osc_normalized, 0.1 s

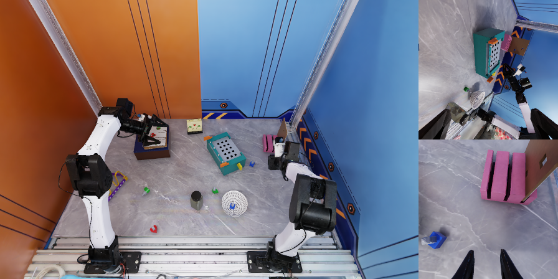R 423 -379 75, 68 2 -74, 4 -100 1, 29. L 461 155 226, 14 -84 -53, 28 -48 83, 91. Camera -134 -58 879, 65 0 -76, 0 -100 0

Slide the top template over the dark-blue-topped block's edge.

[-0.019, 0.034, -0.009, 0.000, 0.037, 0.025, 0.34, 0.038, 0.061, -0.013, 0.024, -0.051, 0.024, -1.00]
